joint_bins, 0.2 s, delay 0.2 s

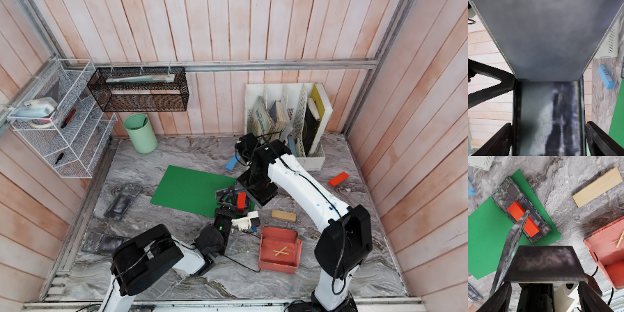R joints 27 102 98 -76 1 80, 328 -142 189, 16 7 -98, -79 -59 -17, 66. L joints -58 126 52 85 -38 103, 355 -66 153, 93 -33 14, 17 7 -98, 75. Camera -77 -55 889, 63 -4 -78, -9 -100 -2

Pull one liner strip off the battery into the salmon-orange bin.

128 128 128 128 128 128 188 128 128 128 128 128 128 163
